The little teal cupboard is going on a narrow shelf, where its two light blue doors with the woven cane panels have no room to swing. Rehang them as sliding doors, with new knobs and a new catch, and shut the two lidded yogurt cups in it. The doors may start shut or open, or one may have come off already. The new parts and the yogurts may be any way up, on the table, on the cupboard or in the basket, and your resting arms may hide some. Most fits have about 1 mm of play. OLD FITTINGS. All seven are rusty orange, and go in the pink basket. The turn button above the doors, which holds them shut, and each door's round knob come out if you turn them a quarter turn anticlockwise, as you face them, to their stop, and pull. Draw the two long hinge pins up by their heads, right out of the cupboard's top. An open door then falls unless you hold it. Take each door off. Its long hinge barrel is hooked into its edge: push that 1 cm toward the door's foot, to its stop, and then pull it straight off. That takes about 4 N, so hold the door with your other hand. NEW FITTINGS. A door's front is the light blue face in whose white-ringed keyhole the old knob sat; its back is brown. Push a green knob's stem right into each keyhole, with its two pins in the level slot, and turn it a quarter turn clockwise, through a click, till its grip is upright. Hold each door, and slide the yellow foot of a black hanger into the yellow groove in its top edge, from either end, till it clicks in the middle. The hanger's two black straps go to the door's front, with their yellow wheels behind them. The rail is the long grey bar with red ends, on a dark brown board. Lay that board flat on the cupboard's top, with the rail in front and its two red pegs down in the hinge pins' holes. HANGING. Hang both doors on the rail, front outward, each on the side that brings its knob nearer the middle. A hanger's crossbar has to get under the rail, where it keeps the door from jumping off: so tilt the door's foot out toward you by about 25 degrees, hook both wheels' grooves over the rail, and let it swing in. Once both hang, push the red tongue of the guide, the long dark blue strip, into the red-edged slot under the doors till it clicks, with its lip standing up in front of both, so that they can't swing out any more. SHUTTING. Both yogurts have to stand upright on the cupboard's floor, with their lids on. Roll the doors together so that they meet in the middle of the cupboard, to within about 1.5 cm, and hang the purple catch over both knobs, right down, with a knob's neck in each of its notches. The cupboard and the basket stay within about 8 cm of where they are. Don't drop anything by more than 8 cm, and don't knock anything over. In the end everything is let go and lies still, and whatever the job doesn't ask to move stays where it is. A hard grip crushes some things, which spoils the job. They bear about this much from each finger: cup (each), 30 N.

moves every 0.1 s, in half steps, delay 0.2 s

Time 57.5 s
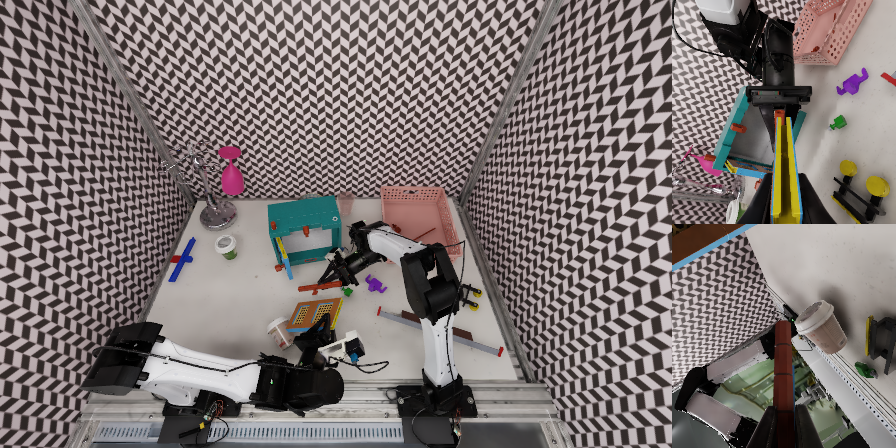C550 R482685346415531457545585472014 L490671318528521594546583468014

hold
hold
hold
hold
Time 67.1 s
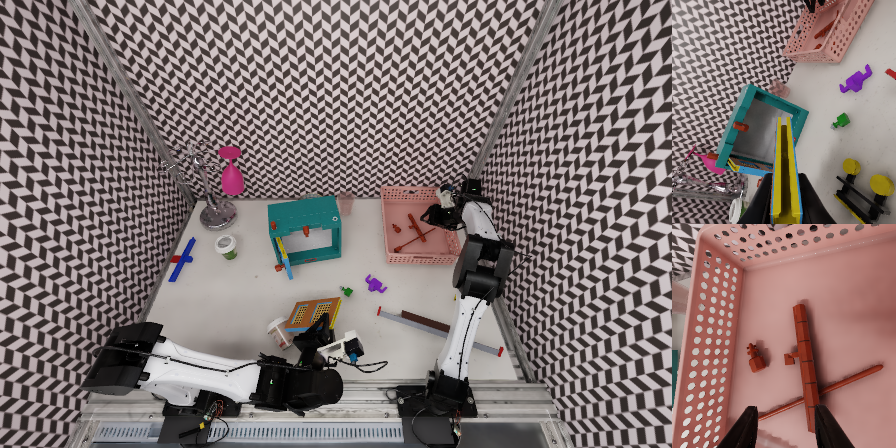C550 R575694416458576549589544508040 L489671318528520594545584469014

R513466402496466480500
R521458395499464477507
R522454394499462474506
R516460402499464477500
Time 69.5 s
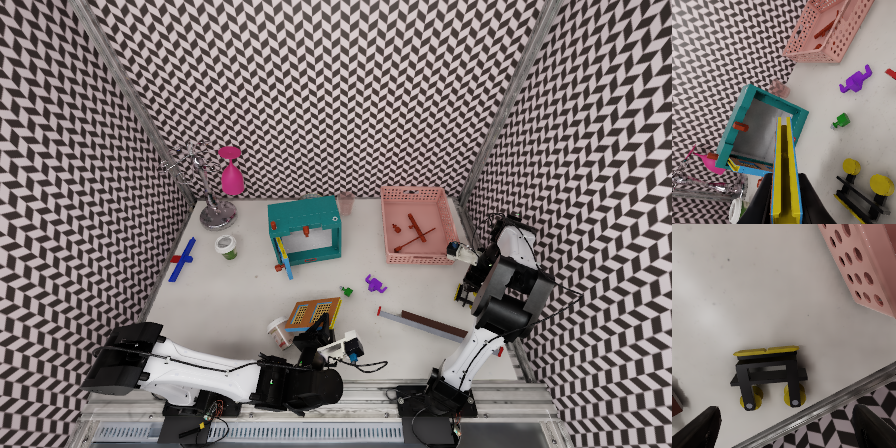C550 R600701359492599506556500583092 L489671318528520594545584469014

R502500477498488494500
R500502476498488494500
R499504474496488495500
R496500477498490494500
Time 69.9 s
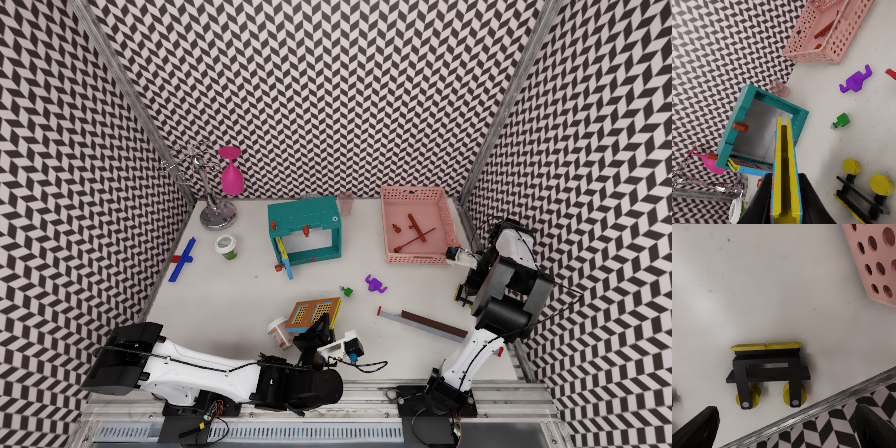C550 R601703358495600504552499585093 L489671318528520594545584469014

R497494481499494496500
R496490483
R495484485
R493484485
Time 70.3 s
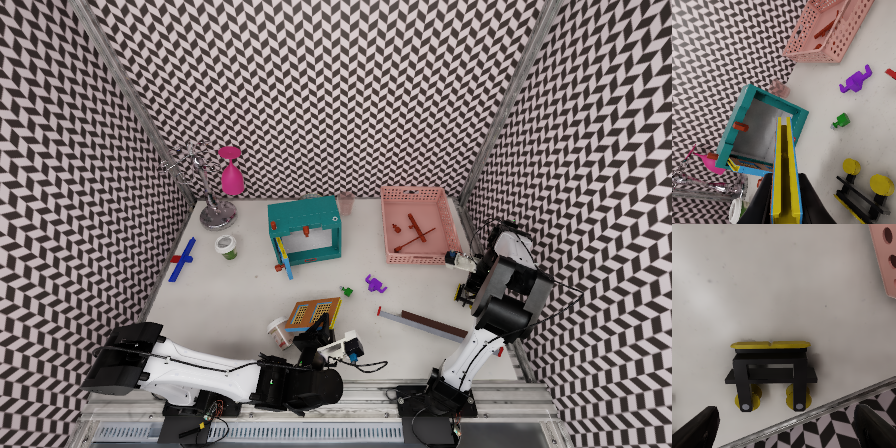C550 R601705357496600503550500587093 L489671318528520594545584469014

R491484484
R493486485
R492492488
R494500490
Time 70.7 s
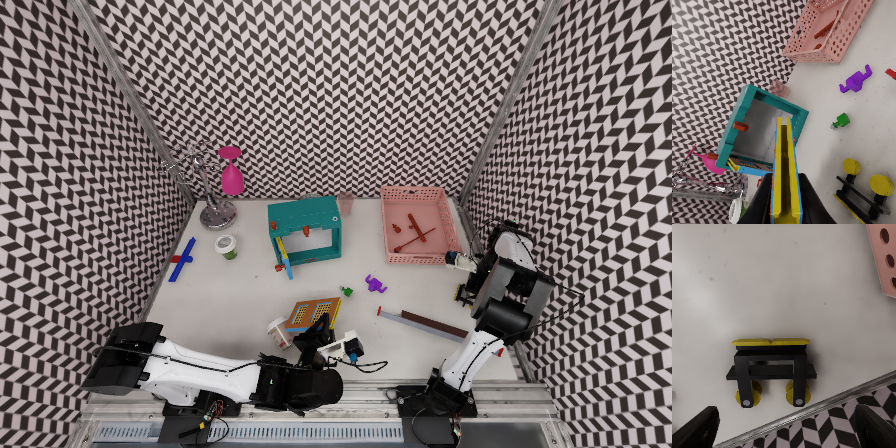C550 R601704356498600504549498587093 L489671318528520594545584469014

R495504491
R498504494
hold
hold
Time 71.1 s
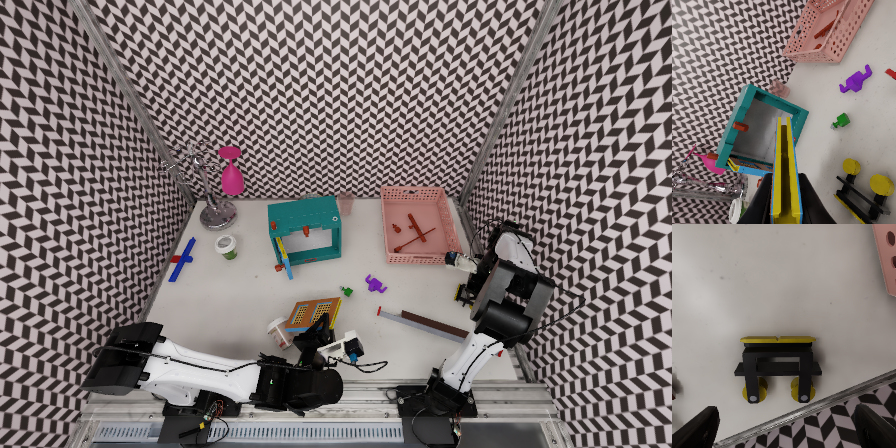C550 R600703355497600503548499588093 L489671318528520594545584469014

hold
R501516502
R501530502502500499500
R501542502
R504548505
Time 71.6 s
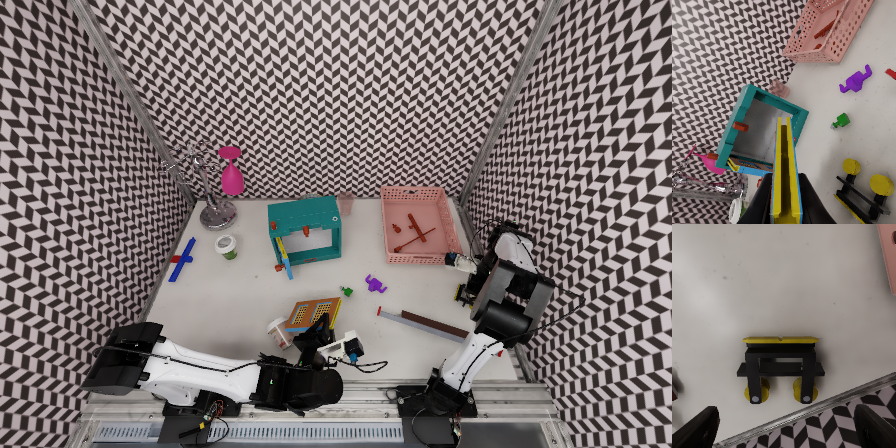C550 R600704354497600502548499588093 L489671318528520594545584469014

R508534512506502498500
R508532512
R508532512504502499500
R505530509
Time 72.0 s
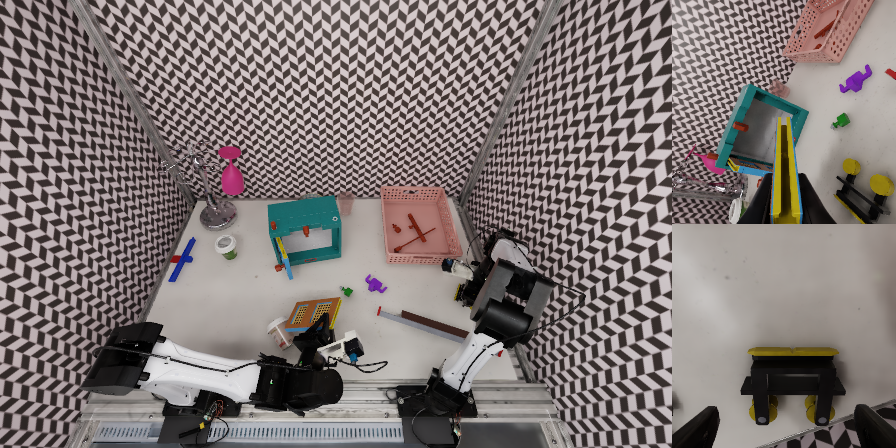C550 R599709353497600502548500588093 L489671318528520594545584469014

R505522509
R505518509
R504518507
R502516506
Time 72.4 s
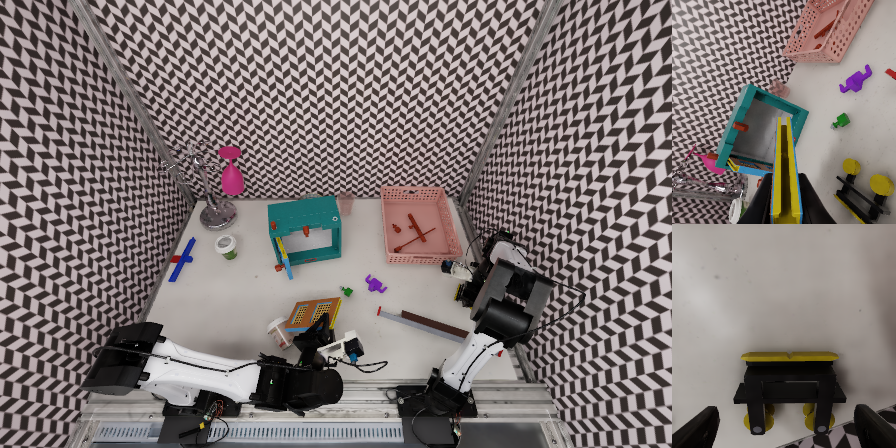C550 R599711353497600503548498588093 L489671318528520594545584469014

R502522506
R501526504
R500520503
R500518506
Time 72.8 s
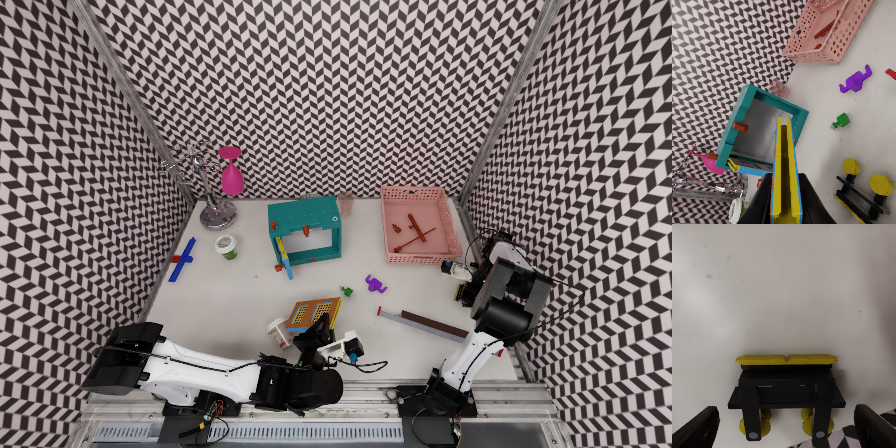C550 R600713353497600503548498588093 L489671318528520594545584469014

R501518507
R500516506
R498518504
R498516504
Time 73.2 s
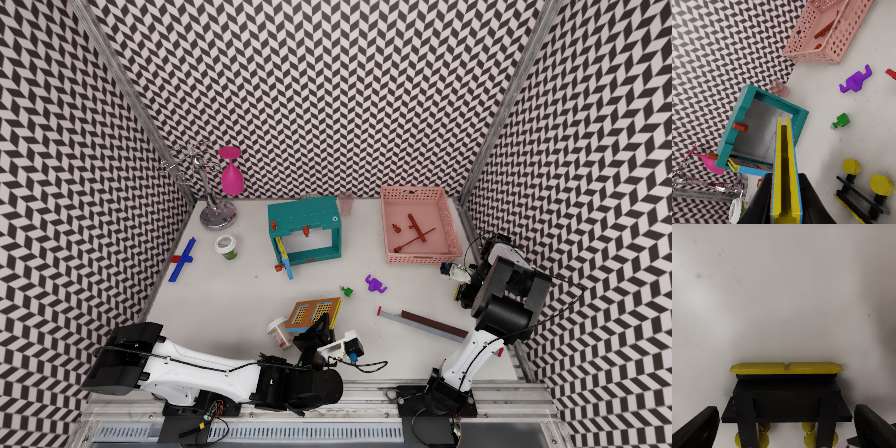C550 R600715353497600503548499588093 L489671318528520594545584469014

R500514506
R498510504
R498506504
R498506504
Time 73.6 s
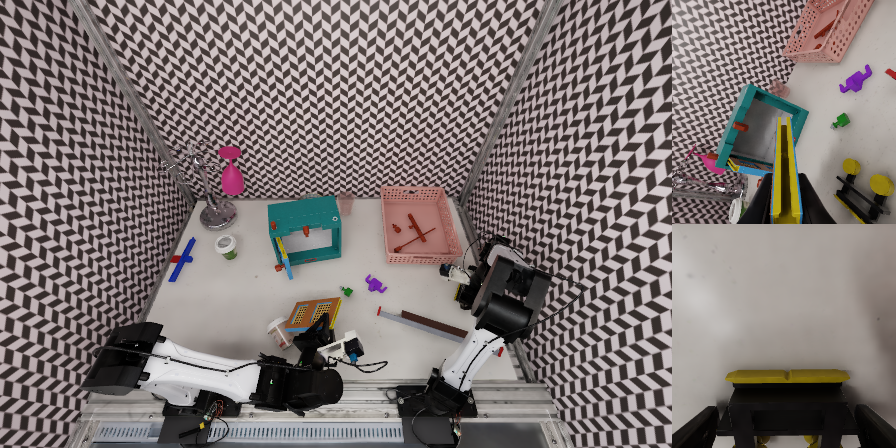C550 R600717353497600503548499588093 L489671318528520594545584469014

R497506503
R497506503
R497504503
R497502503
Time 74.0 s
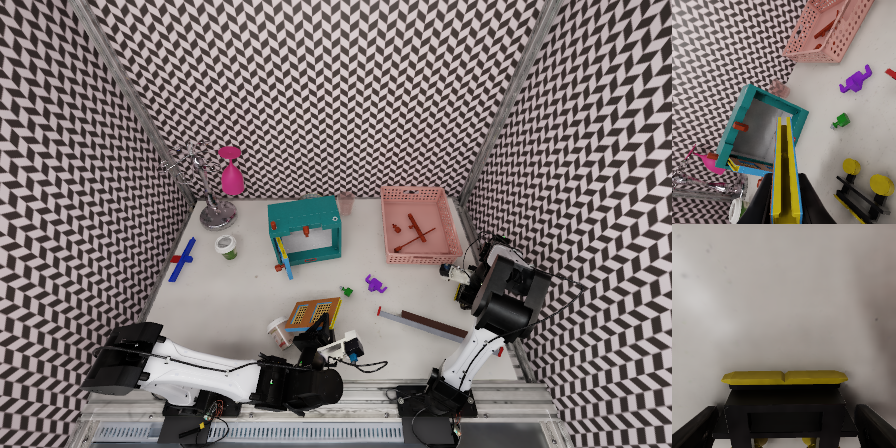C550 R600717354497600503548498588093 L489671318528520594545584469014

hold
hold
hold
hold
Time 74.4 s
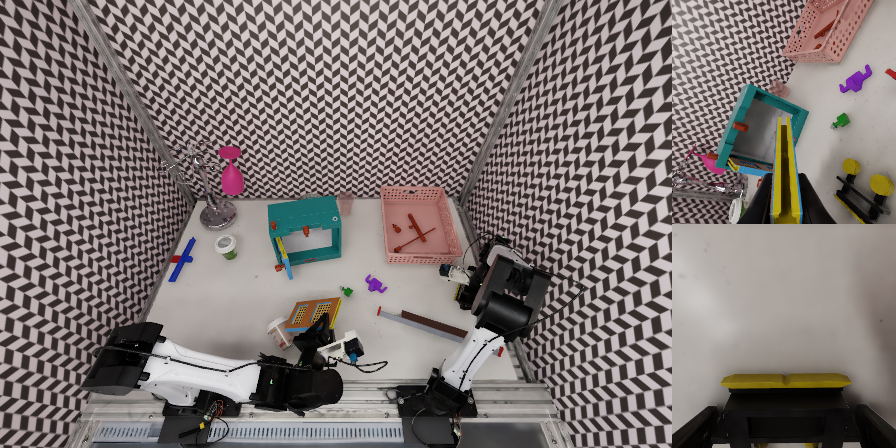C550 R600718354497600503549499587093 L489671318528520594545584469014

R498498501500498500460
R498500501500498500460
R501498502500498500460
R501500502500500500460
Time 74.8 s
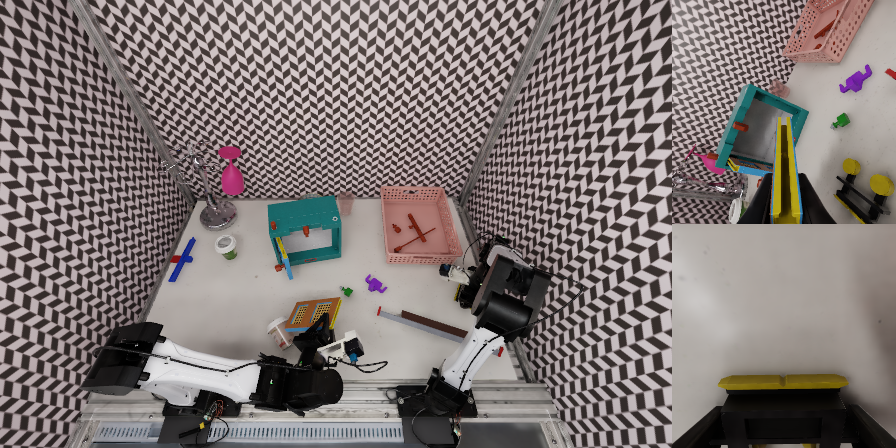C550 R600718354497600503549499587082 L489671318528520594545584469014

R500498500500500500460
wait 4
R497474497498500501490 L498502488487506500490
R495448491497498503490 L497504479476514502490
R488420492502494496490 L499494472465520499490
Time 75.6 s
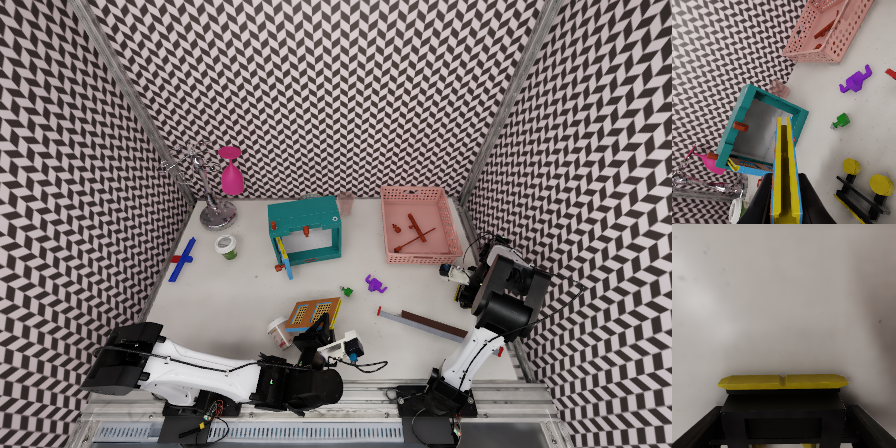C550 R600718354497600503549499587082 L489672318528520594545584469014

R480400496509488489490 L501478470458524494490
R482416494512488490490 L500472476467520492490
R472432495518480482490 L502474480464522491490
R462452490523474475490 L504478483459526493490
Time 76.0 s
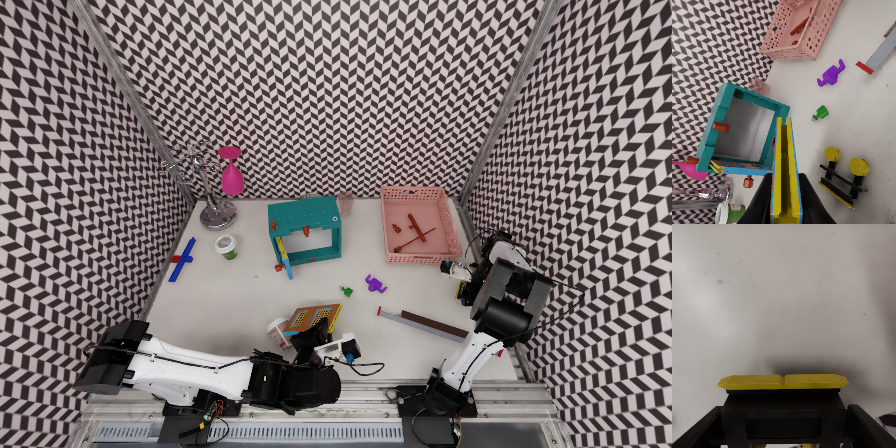C550 R598710353497600504548498588082 L489673315534534587541578453014

R443462480525468471490 L505472493455528491490
R439456481530464467490 L507460499451532486490
R446452486534466466490 L511460504451536486490
R451456486535466464490 L515466505451538489490
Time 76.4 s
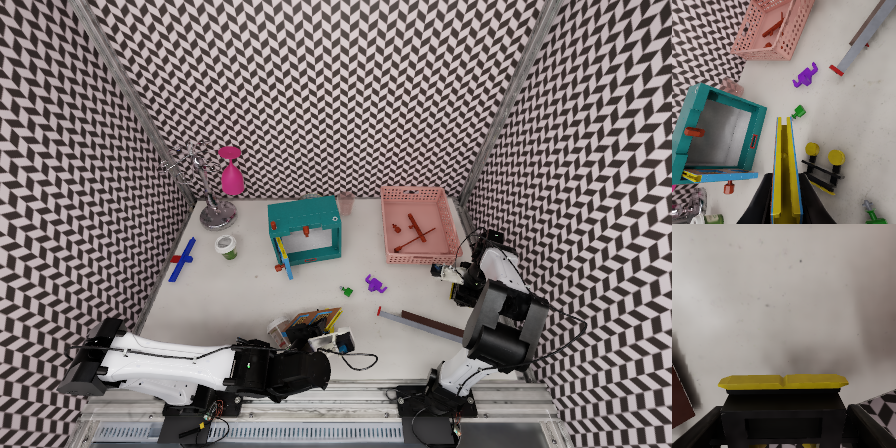C550 R589703350504599513535486593082 L488671315543550575537566435014

R452458483534468466490 L519470507453542491490
R451460486533470464490 L521470509454544489490
R453458488533472464490 L523468512456544488490
R454460486533474464490 L527468513454546486490
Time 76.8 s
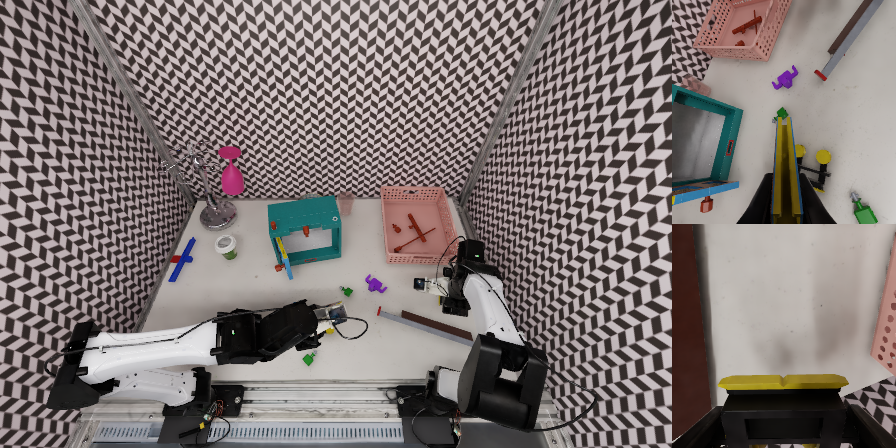C550 R577697344512595529514469594082 L487668321552564557533546418014

R457458484535476464490 L533474517454546486490
R457458484537478466490 L534478518454546486490
R459456485538480468490 L536480514454546486490
R460454487538484468490 L539480514454544484490
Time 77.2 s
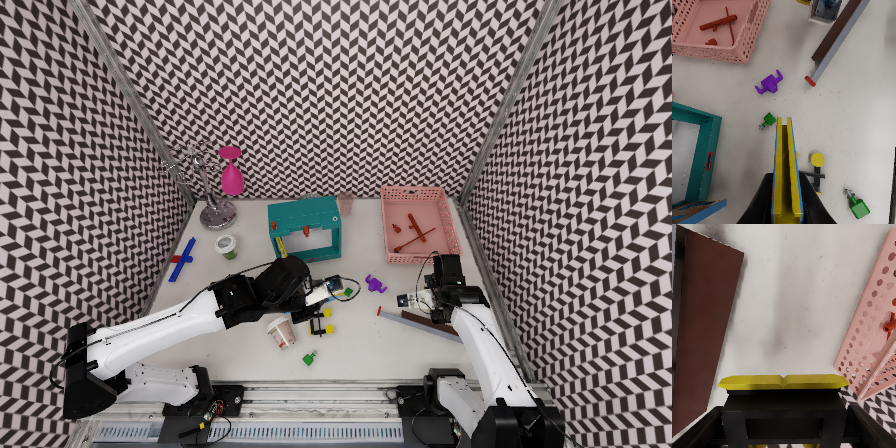C550 R565692340517587546489456589082 L488666330559573535525524406014

R463456487538486468490 L542482512453542482490
R464456486539486469490 L543484510453542482490
R464454486541488471490 L546488505453540482490
R463450487542488472490 L549490502453540482490
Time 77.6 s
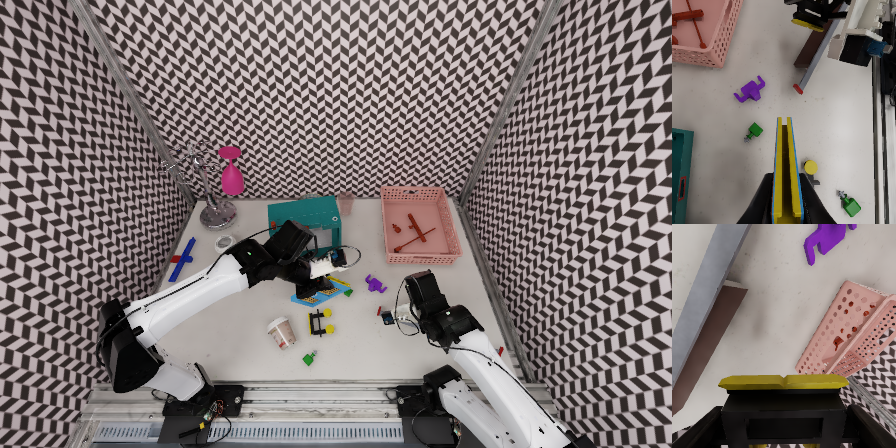C550 R553687337517576562465446576082 L492667338565576509514500401014

R464450489542490475490 L550496491453538482490
R472454492538492480490 L549496484456534482490
R480456498537496484490 L542496475462530483490
R486458502532500488490 L536490474469524485490
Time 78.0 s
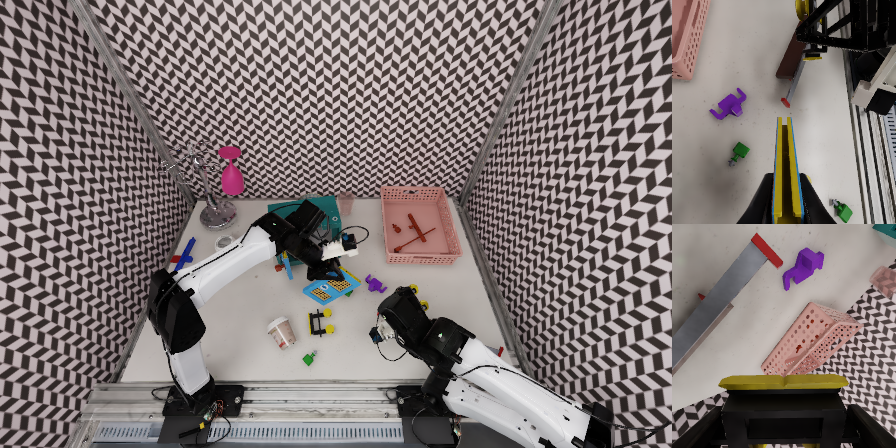C550 R542683332513565575444442559082 L499670345567573485501479402014

R488464502528500492490 L531486478476520484490
R490466503523500496490 L528484481480516486490
R491464505523500502490 L525486484483514486490
R491464505521500503490 L524488485484512487490
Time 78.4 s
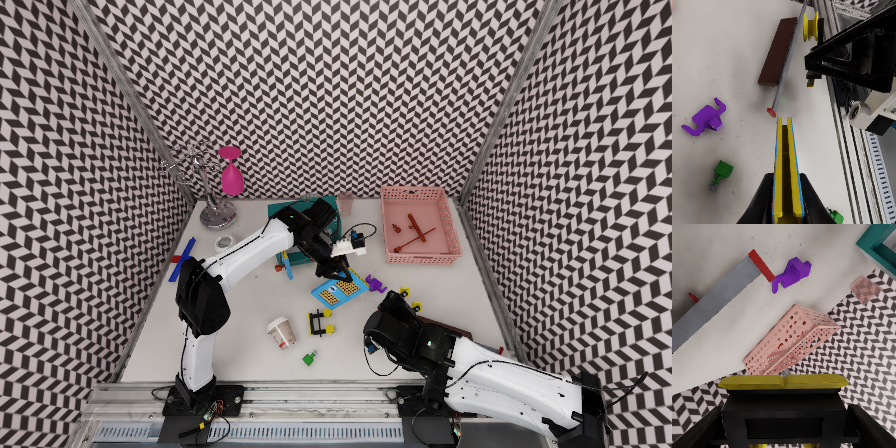C550 R538681330512557581435443550082 L505673345567568470493466406014

R488466505520500502490 L524488485487512488490
R487468506520500502490 L524488485487512488490
R487466506520500502490 L524488485487512488490
R491464508518500506490 L518486484488510489490
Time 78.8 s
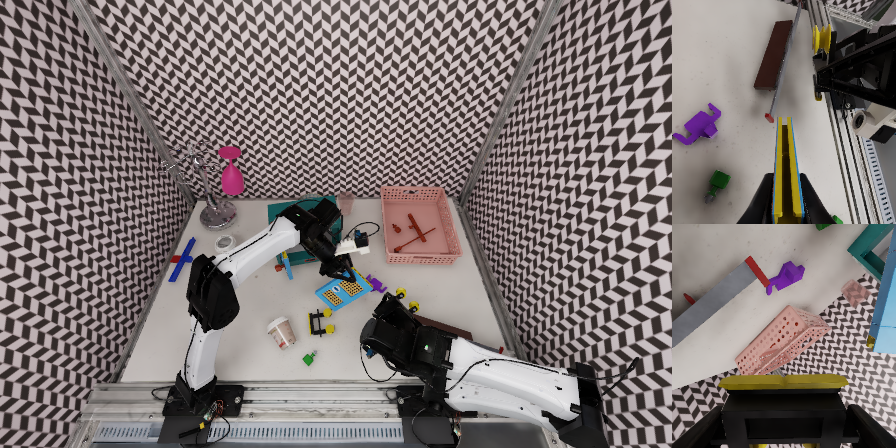C550 R535681329510555583431443546082 L507674345567566466490462408014

R495464510518502508490 L514484483488510489490
R499464511518504508490 L510480481491508489490
R499466511516504507490 L510478481491508489490
R498468510516504507490 L510478481491508489490
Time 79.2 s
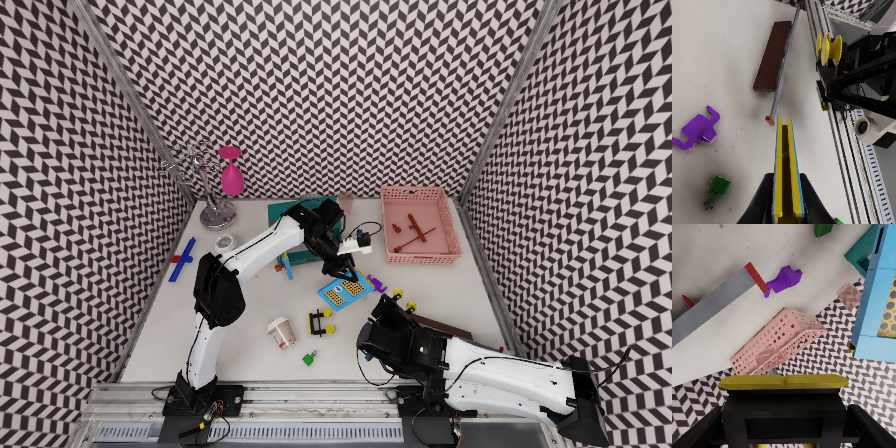C550 R534681329509554584429444543082 L508675346567565464489460409014

R498468510515504508490 L510478481492508488490
R498472510514504507490 L508482485494506490490
R498478507509504508490 L507490489495504494490
R498488504507502505490 L503494492
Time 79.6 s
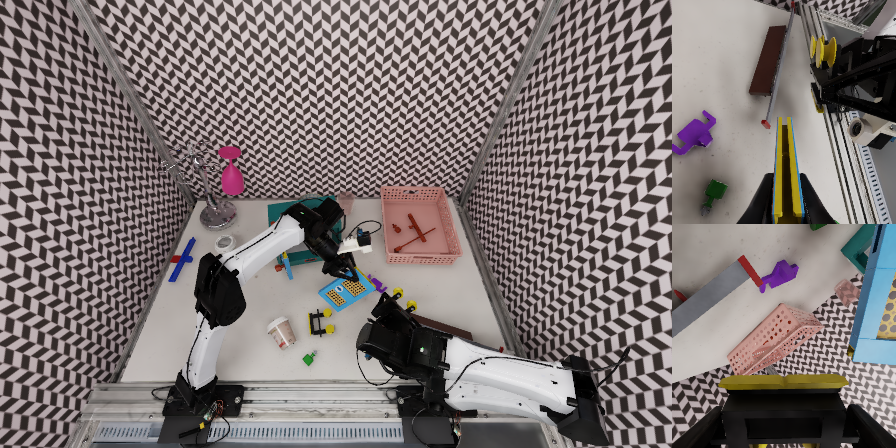C550 R534679329509551586429443542082 L509674345568563461486459410014

R498496501 L502496496
hold
hold
hold
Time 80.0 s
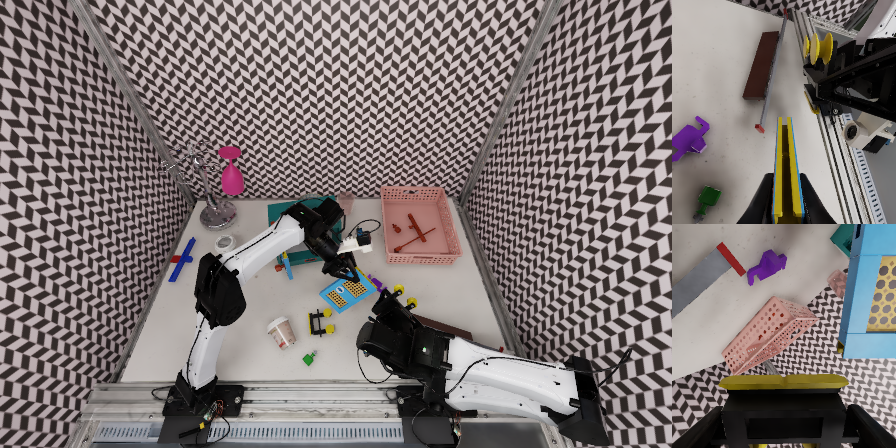C550 R534676330509547588431439540082 L509672344569560459484458411014

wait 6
R497506508
R493508516498498501490
R492512525
R494518526
R492518525496494498490
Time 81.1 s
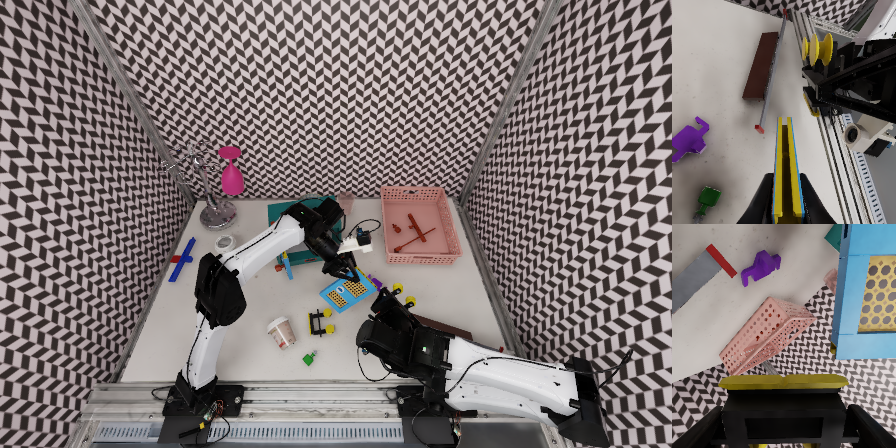C550 R533676331509547588433437540082 L509672344569560459484458411014

R489514518496492498490
R492514515497494500490
R496514514
R502518514497498497490
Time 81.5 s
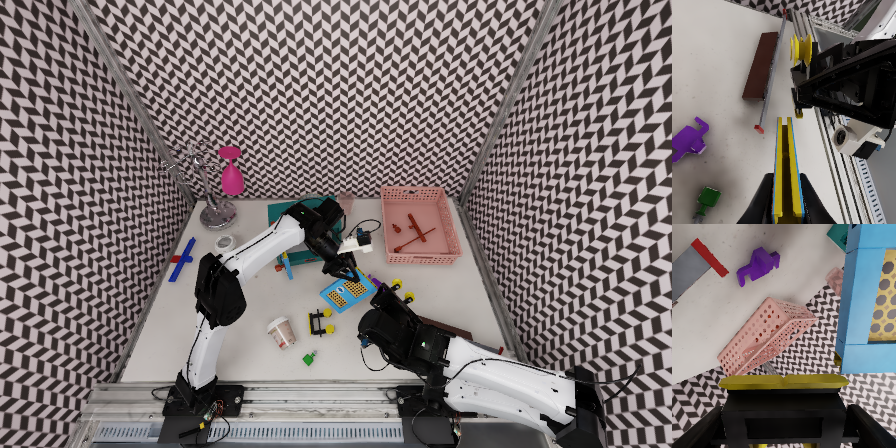C550 R533677335509547588433438540082 L509672344569560459484458411014

R503518516
R502516514
R501514510
R500510506 L499496496
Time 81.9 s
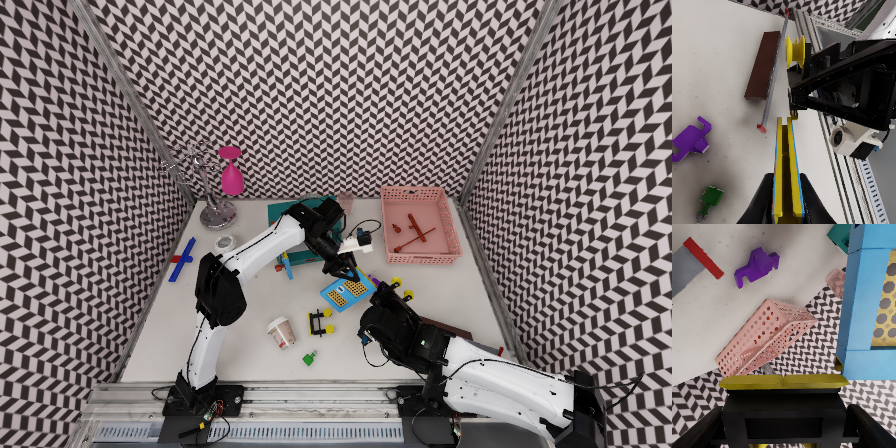C550 R533678337509547588433438540082 L510673345569561460485459410014

R500510503 L499494493
R500510503 L499494493
R500510503 L499494493
R500508503 L499494493
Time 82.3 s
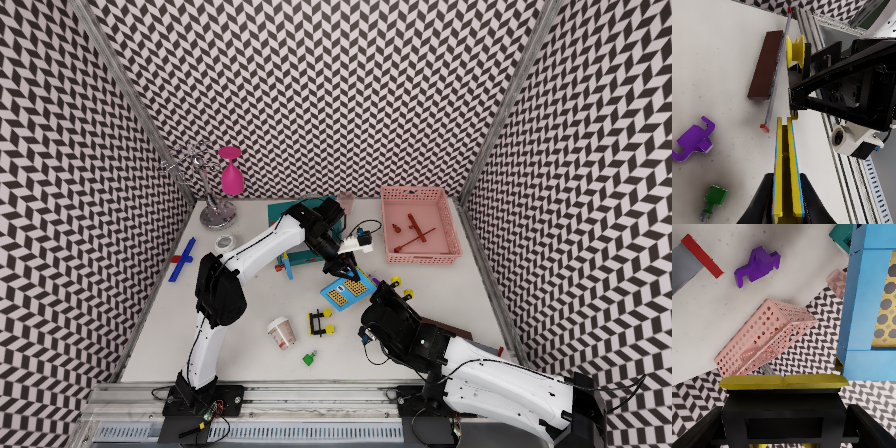C550 R533679338509547588432438540082 L510673345568562461485460410014

R501508502 L501494492
R502506499 L501494492
R502506499 L501494492
R503506497 L501494492
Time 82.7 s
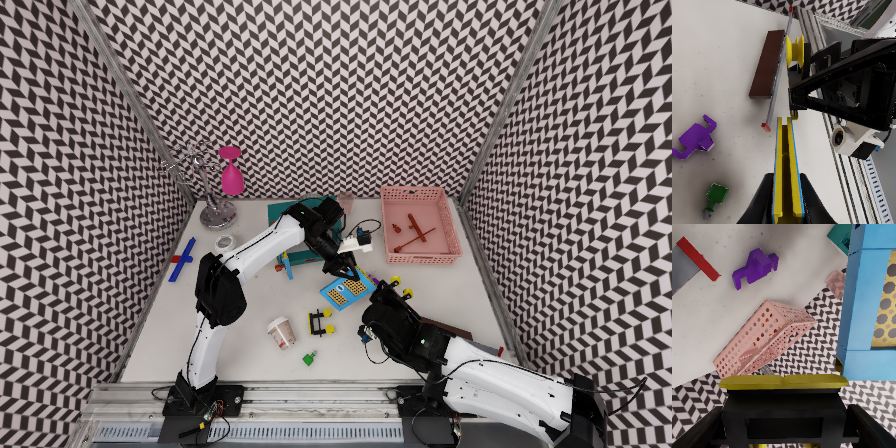C550 R533679338508547588432438539082 L509673346568562461485460410014

R504504499 L502494493
R504502499 L502494493
R504502499 L502494493
R504500499 L503494495
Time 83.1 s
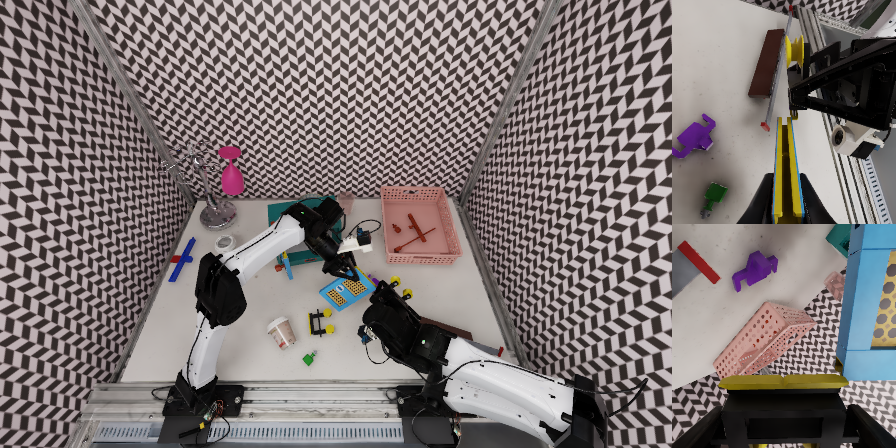C550 R533679338507547588433437539082 L509673345568562461486459410014

R504502499 L503494495
R504502499 L503494495
R504502499 L503494495
L503494495
R504502499 L503494495
R504502499 L503496495
L502496496
L503496495
L502496496
L502496496
R494490502 L494512518510496505490
R490490503501500507490 L490516535515494505490
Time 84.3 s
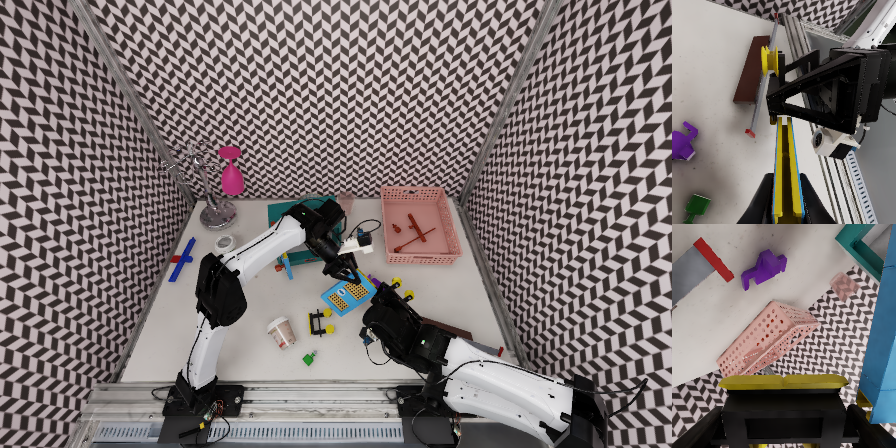C550 R534681337509548587431440541082 L510671341569556455481453414014

R490490503501500507490 L490516535516494507490
R490490503501500507490 L493516529515494505490
R490488503501498507490 L495516528515494505490
R490488503502498509490 L495514525512496505490
